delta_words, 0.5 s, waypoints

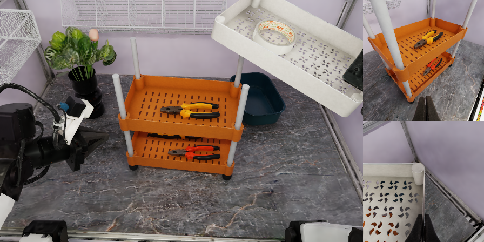R 372 333 438, 44 55 71, 77 18 -61, 2. L -180 502 431, 73 34 60, 63 0 -77, 0. Camera 768, 0 72 69, 100 -1 0

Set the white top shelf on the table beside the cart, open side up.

R right 54 down 94 near 73 cw 28 tipleft 2 close 2 L right 0
